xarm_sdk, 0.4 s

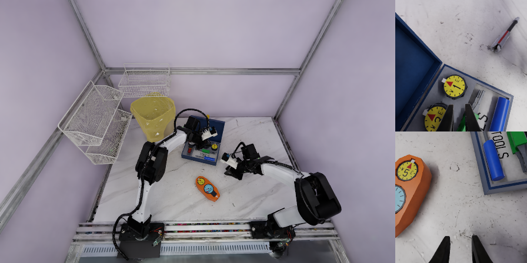R 272 -121 69, 20 59 -79, 91 -41 -7, 23. L 433 -30 102, 12 -73 -67, -99 -17 1, 9. Camera -128 64 901, 64 -2 -77, -2 -100 2
right.set_servo_cartesian([272.2, -120.7, 68.7, -174.8, -38.0, 62.5])
right.set_gripper_position(211)
left.set_servo_cartesian([433.1, -29.6, 101.6, 179.1, -47.7, -79.6])
left.set_gripper_position(79)

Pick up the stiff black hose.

right.set_servo_cartesian([303.6, -165.4, 89.0, -179.6, -47.4, 65.9])
right.set_gripper_position(392)
left.set_servo_cartesian([421.2, -21.1, 92.1, 178.3, -49.9, -90.3])
left.set_gripper_position(26)
